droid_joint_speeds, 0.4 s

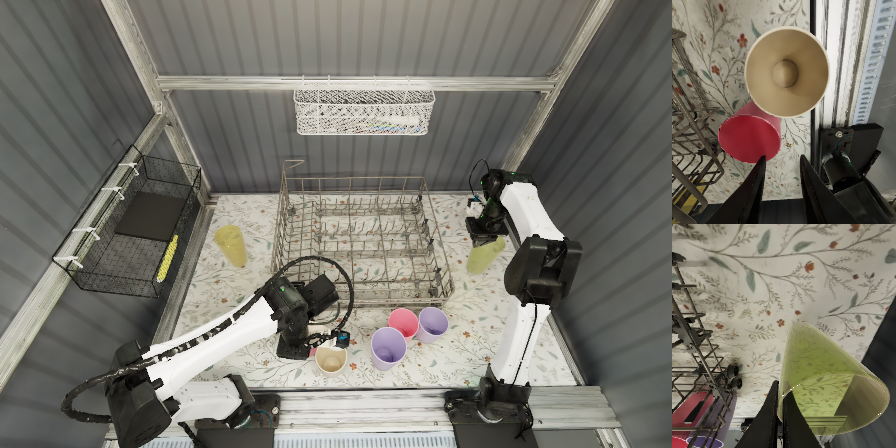R joints -8 123 117 -84 1 -8, 408 -364 136, -3 0 -100, 0 -100 0, 6. L joints -52 71 59 -77 1 45, 115 150 142, -1 -2 -100, -99 13 0, 34. Camera -118 68 884, 63 -1 -77, -2 -100 0

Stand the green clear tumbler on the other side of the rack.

[0.00, 0.00, 0.00, 0.00, 0.00, 0.00, 1.00, 0.00, 0.02, 0.01, 0.00, 0.00, -0.01, 0.64]
